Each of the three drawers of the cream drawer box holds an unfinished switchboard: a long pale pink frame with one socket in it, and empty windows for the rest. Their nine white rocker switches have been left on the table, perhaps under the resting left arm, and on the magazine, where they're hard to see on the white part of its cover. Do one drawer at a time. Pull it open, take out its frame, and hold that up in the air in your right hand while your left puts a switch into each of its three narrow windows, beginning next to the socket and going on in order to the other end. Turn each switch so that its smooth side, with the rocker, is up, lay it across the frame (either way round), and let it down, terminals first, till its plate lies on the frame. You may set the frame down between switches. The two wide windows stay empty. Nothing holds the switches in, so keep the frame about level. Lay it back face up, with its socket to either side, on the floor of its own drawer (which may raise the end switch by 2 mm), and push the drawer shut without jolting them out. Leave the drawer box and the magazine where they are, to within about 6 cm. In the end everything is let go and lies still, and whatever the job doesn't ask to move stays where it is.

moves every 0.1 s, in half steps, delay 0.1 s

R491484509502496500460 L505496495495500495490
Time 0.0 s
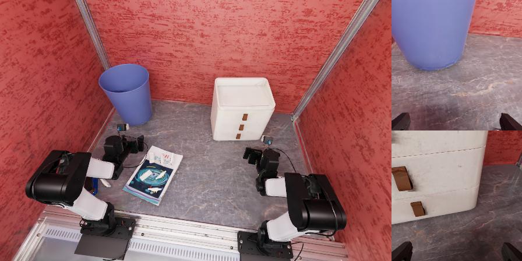C551 R580681374514534593599503484089 L427682387508536593600493494089

R484466516504494500460 L513492490493502491490
R469450528502488498474 L521496477479500480495
R456432538500484498494 L530498468469500474500
R450428540500482496500 L540502461460500469500
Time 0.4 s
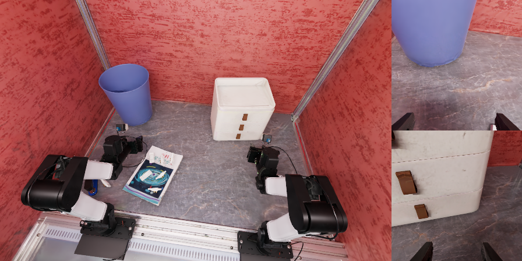C551 R577676377511533594599503488045 L428681385509541591599486496080

R452438536496482497500 L543510457452498466500
R459454531494484497500 L542522449445494464500
R465458528496486497500 L543526442441492465500
R471462524498488496500 L543526438440488469500
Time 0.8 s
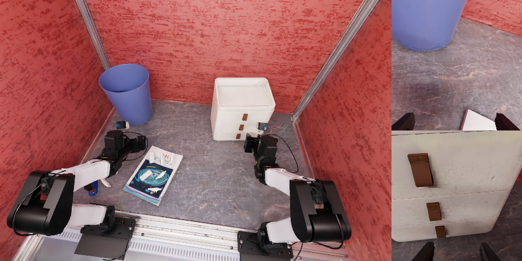C551 R571668384504533594600502495045 L435680380516555582595470501080

R472464521498488496500 L542522434438486471500
R476468521498490498500 L540516435439484475500
R478470521500492498500 L538514431439482477500
R478472519500492498500 L538512429437480481500
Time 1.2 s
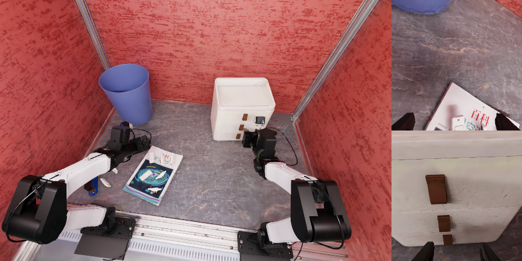C551 R568663387500533594600502499044 L442680374521572566590460516080

R478478519498492498500 L537514425438478483500
R480480521498492498500 L537516425436476490500
R481480522498492498500 L535520423435472494500
R484488516498494498500 L533520422435470498500
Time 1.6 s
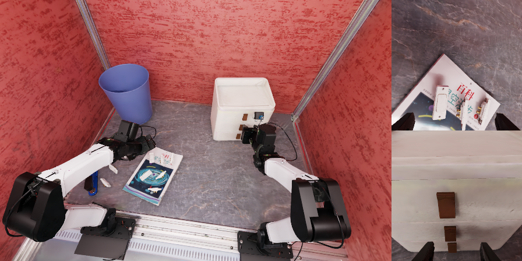C551 R566660390498533594600501502044 L450680366523585547585459533080

R487492510 L529518422436468504500
R491496505 L525520422439470509500
R493496505 L521522423443472515500
R493494507 L515524428450478518500
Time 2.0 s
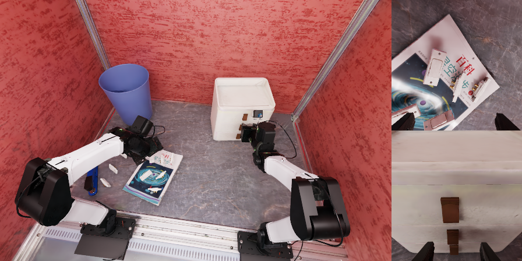C551 R565659390497534594600501503044 L458681358519595526580470552080

R493494507 L508524435456482519500
R493494505 L501522445464484518500
R496496502 L500518452468486518500
L493512461476490515500
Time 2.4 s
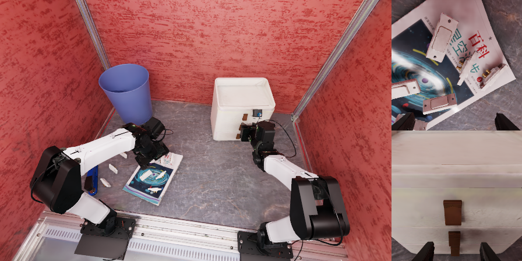C551 R564659391496534594600501504044 L462684352513599511578483560080

L494510464480490515500
L494510466482490514500
L498510468482490514500
L498510470482492514500
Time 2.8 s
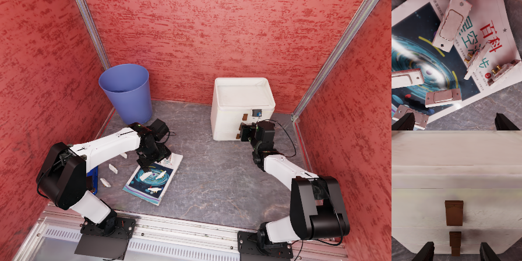C551 R564659391496534594600501504044 L463686349510599505576489564080

L496510470482490516500
L494510468482492516500
L492508471484492516500
L487504475486494514500
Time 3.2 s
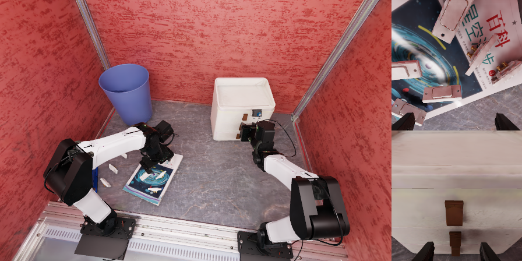C551 R564659391496534594600501504044 L465687348507600501575494566080

L483500480489496511500
L483500480489498511500
L483500480491498511500
L483500480491498511500
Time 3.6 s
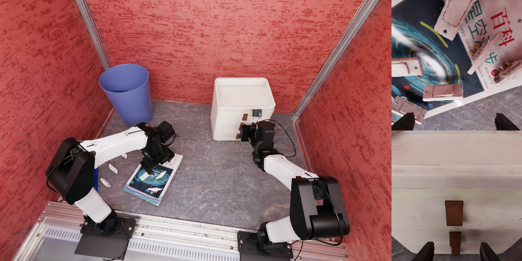C551 R564659391496534594600501504044 L465687347506600500574496567080

L484502484491498509500
L488502487493500507500
L491502493497500504500
L496500497
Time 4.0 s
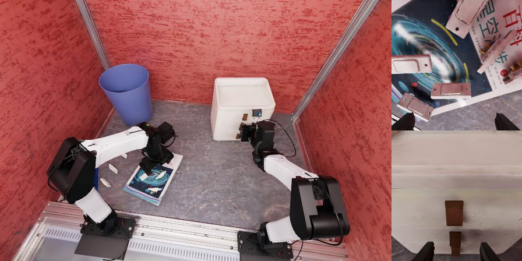C551 R564659391496534594600501504044 L463688345502600496573501568080

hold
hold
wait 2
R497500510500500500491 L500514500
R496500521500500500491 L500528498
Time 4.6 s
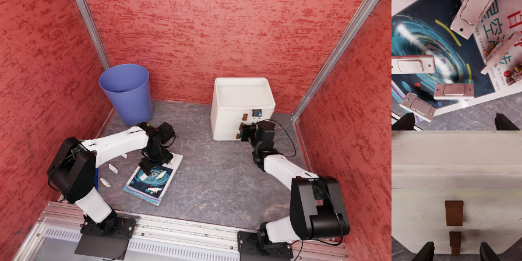C551 R564659391496534594600501504041 L463688345502600496573501568080

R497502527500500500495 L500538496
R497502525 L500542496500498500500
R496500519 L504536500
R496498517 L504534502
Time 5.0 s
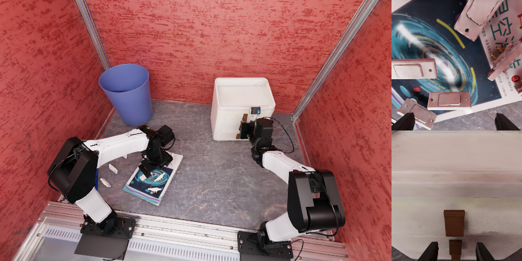C551 R564660395496535594600501504036 L463692344501600496573502568080

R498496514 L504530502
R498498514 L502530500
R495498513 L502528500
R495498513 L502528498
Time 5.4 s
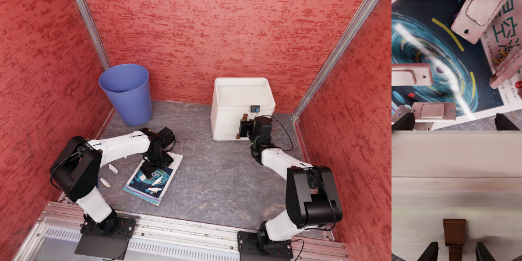C551 R564660398496534594600501504036 L463695344502600496573501569080

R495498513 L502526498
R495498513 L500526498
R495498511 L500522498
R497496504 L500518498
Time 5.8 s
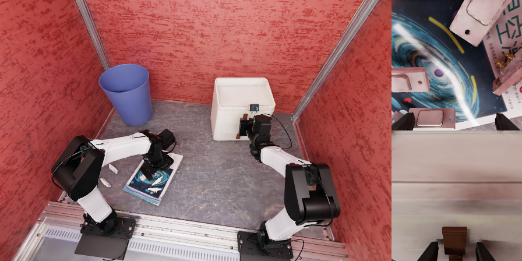C551 R563660399496535594600501505036 L463697344502600496573501569080

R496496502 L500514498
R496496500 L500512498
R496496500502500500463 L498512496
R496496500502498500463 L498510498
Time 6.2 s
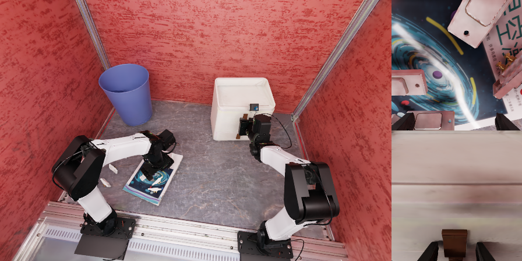C551 R563660400495535594600501505020 L463698344502600496573501569080

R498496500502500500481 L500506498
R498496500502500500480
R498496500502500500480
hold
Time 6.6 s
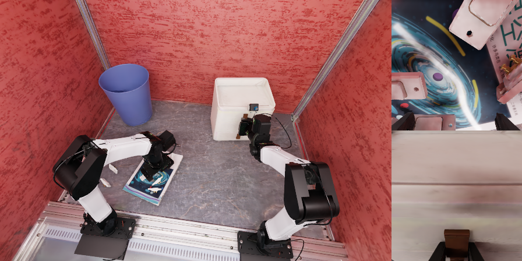C551 R563660400495535594600501505020 L463699344502600496573501569080

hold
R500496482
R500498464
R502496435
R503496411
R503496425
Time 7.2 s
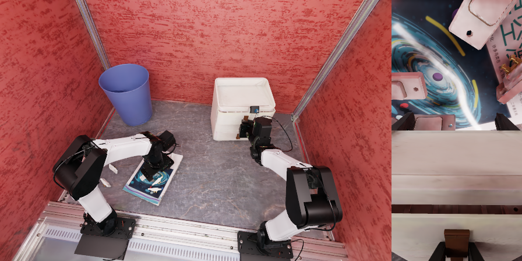C551 R563660393495534594600500505020 L463699344502600496573501569080

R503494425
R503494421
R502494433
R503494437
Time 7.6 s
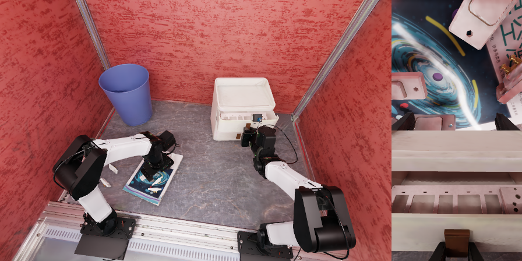C551 R564660382495534594600500505020 L463699344502600496573501569080

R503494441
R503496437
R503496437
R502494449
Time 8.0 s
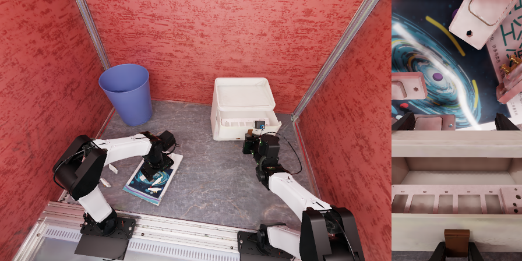C551 R564660374495534594600500505020 L463699344502600496573501569080

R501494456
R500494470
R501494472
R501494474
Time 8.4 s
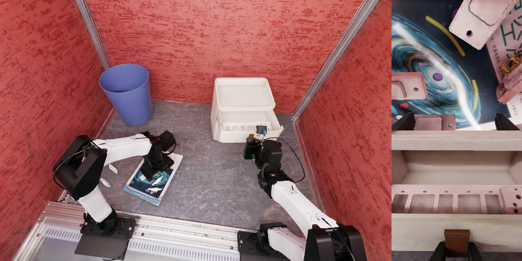C551 R564660369495535594600500505020 L463699344502600496573501569080

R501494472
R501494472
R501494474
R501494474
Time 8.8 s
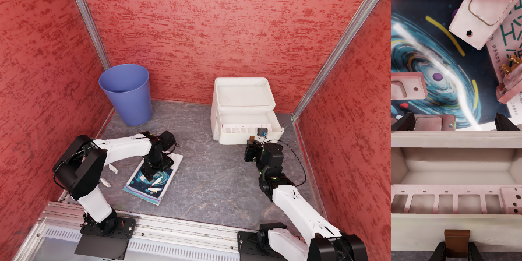C551 R565660366495535594600500505020 L463699344502600496573501569080

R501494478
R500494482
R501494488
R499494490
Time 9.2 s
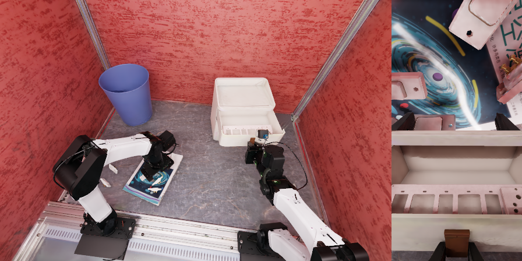C551 R565660365495535594600500505020 L463699344502600496573501569080

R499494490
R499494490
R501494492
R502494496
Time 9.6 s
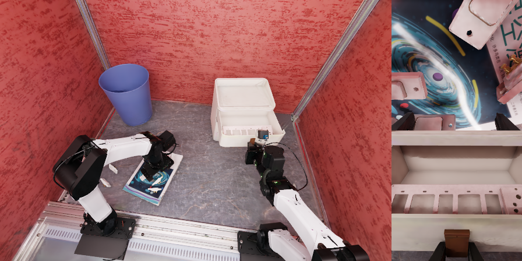C551 R565660364495535594600500505020 L463699344502600496573501569080

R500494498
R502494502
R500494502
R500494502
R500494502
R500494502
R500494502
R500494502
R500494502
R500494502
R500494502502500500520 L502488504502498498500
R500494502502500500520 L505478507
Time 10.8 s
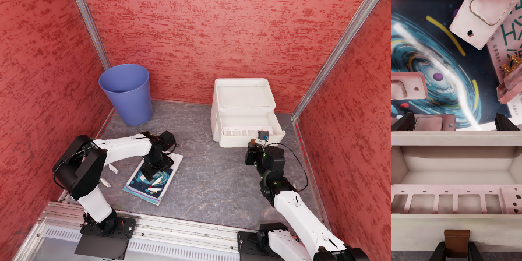C551 R565660363495535594600500505021 L463699344502600496573501569080

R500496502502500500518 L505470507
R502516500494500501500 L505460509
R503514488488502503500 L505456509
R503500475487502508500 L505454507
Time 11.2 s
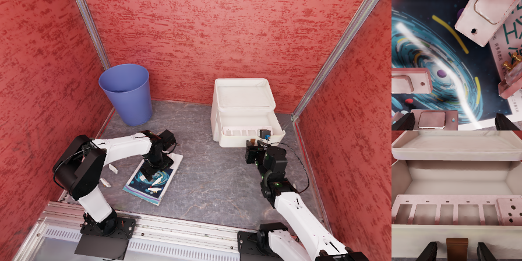C551 R565656364495529596600500505039 L463697343501600495572503569080

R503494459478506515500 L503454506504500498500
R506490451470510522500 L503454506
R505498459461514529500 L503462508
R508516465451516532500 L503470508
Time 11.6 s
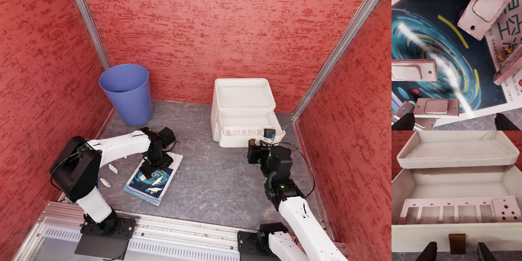C551 R565648359495531595600508503039 L463693343500600494572504569080

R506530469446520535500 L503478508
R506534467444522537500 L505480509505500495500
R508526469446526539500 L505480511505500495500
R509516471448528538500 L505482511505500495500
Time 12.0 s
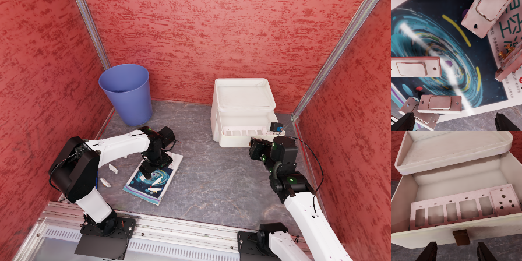C551 R565645357496546588597524492039 L462691343501600494572504569080

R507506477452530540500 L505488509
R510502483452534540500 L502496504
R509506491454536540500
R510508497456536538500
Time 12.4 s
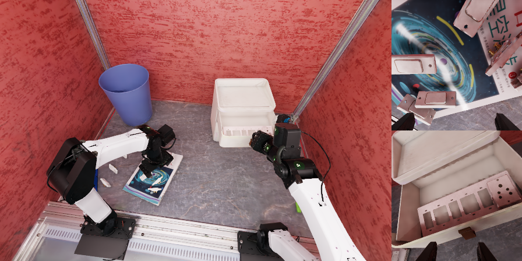C551 R565638359497558581589539476039 L463690344502600496572501569080

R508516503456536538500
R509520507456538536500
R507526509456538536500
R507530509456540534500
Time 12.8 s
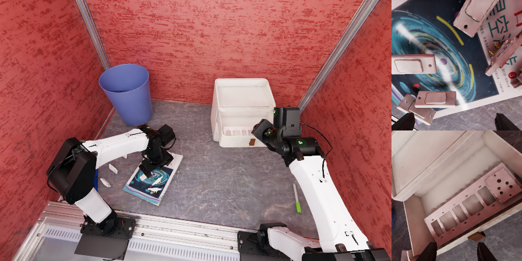C551 R565636364498568573576548457039 L463689344502600496572501569080

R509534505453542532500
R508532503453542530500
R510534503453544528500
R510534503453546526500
